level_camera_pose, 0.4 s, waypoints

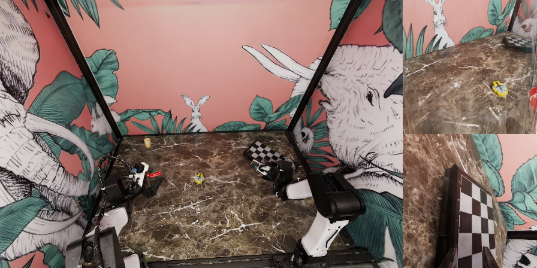R 339 785 541, -12 41 90, 39 -82 43, 27. L -210 691 409, 60 25 76, 80 -9 -60, 73. Camera 850, 0 72 70, 100 0 0
R585696385488541590539418543027 L448673352560525576580491440073

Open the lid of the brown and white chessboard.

R585697385489542590539418542026 L448667352562519576578499437032
